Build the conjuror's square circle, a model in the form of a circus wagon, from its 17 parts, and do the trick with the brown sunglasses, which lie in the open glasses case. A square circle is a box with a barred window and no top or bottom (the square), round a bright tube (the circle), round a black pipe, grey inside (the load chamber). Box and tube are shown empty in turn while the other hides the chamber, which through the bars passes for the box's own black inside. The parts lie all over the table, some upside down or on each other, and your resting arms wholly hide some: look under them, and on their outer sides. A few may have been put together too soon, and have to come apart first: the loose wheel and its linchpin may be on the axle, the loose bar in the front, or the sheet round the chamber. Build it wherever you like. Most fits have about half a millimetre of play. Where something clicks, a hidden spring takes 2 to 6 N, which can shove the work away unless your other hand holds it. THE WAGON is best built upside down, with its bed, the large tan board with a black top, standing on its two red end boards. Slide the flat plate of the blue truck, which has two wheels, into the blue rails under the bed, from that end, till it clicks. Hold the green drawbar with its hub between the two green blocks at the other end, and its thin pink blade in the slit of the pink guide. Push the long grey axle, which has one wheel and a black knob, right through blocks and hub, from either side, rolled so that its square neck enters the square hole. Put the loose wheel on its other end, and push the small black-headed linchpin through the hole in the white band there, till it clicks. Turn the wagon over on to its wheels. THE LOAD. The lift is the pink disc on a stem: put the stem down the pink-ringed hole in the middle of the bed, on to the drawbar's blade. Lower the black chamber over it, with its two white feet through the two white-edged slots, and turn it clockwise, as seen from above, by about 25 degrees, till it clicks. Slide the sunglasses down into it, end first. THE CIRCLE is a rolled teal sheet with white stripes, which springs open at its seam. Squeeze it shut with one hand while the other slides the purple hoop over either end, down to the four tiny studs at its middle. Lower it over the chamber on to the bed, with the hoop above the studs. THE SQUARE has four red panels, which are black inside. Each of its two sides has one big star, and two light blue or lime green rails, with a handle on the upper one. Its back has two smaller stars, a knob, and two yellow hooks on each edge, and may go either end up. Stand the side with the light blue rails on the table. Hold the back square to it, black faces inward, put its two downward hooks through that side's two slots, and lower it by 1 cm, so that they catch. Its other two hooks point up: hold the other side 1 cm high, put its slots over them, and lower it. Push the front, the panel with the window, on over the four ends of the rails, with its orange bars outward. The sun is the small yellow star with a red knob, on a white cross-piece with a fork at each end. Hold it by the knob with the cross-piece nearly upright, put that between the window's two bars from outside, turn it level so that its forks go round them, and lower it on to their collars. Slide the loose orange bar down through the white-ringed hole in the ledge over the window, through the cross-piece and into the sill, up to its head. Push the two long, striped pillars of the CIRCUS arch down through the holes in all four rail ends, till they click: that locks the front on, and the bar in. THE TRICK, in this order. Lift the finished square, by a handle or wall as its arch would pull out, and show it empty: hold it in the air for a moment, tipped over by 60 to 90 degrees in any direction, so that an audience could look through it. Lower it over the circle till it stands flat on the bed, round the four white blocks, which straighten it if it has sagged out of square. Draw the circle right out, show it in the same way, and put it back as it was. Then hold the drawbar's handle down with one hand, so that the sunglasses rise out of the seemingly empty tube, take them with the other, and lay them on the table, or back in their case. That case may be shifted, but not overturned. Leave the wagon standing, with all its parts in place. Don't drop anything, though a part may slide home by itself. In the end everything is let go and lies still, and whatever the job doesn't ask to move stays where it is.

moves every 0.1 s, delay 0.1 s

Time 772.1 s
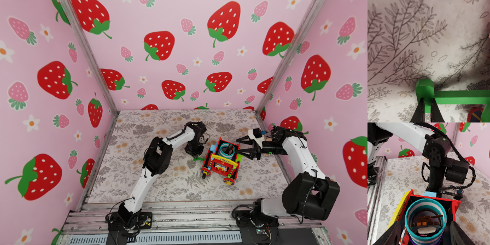C548 R570649351408530524525499597061 L528709368517598489586480453008

L499502499
L499502499
L499502499
L499502500
L499502500
L499502500
R498507501500496497509 L499502500
R497513501500494495509 L499502500
R497517502500492494506 L499502500
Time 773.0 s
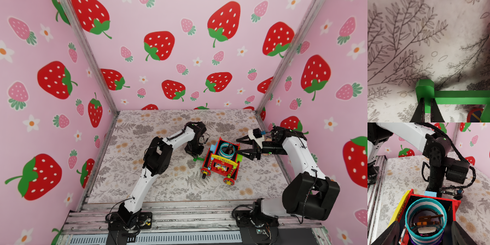C548 R570649351408531523524498597067 L528709368517598489586480453008

R496517502500492493500 L499502500
R497511502501494495500 L500502500
R495506502501496496500 L500502500
R493503503501498498500
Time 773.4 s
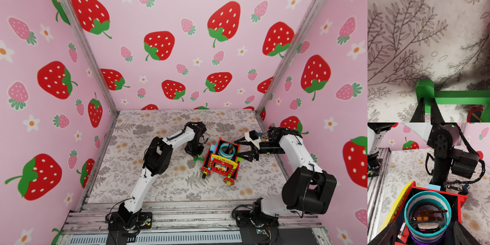C548 R569654351408536518518498598070 L528709368517598489586480453008

R491503504
R490504505
R490504504
R493503504
